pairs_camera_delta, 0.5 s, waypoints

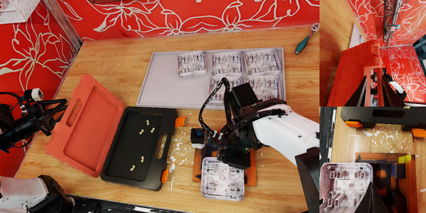R 164 136 677, -26 51 82, 16 -81 56, 2. L -278 -2 741, 83 -49 25, -7 -54 -84, 32. Camera 705, -26 -56 -79

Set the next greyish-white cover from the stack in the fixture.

R: position x=+10 y=-39 z=+33 rotation rx=+1.7 ry=+0.4 rz=-0.9 grip=-2 | L: position x=+0 y=+0 z=+0 rotation rx=-0.1 ry=+0.0 rz=-0.1 grip=+1
